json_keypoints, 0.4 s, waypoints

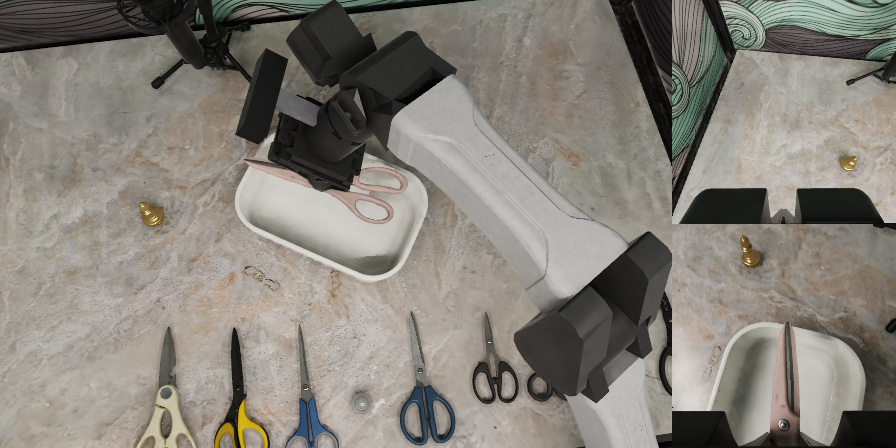R 419 -18 113, 12 47 -88, 95 -32 -4, 23. L 332 350 215, 74 11 -67, 14 -99 -1, 0. Camera 139 6 735, 33 -5 -94, -14 -99 0
{"right": {"points": [404.4, -74.2, 217.8, 398.4, -11.1, 113.7, 439.4, -24.8, 112.0]}, "left": {"points": [244.3, 336.8, 295.5, 333.9, 340.5, 215.1, 331.1, 360.3, 215.4]}}

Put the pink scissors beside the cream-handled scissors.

{"right": {"points": [356.8, -33.1, 255.4, 374.8, 35.9, 158.4, 392.2, 26.1, 156.7]}, "left": {"points": [241.3, 352.2, 295.5, 330.6, 361.6, 215.2, 326.5, 381.2, 215.4]}}
